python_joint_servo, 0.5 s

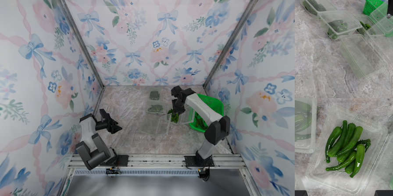R joints 26 101 96 -74 5 24, 293 -160 150, 20 0 -98, 3 -100 0, 26. L joints 35 76 49 -75 65 78, 204 281 128, 45 -79 -41, -70 -60 39, 74. Camera -126 59 886, 62 1 -78, 1 -100 -1
right.servo_j([0.449, 1.771, 1.675, -1.291, 0.087, 0.416])
right.gripper.move(0.026)
left.servo_j([0.613, 1.319, 0.858, -1.315, 1.136, 1.356])
left.gripper.move(0.074)

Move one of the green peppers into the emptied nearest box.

right.servo_j([0.405, 1.960, 1.894, -1.424, 0.180, 0.785])
right.gripper.move(0.023)
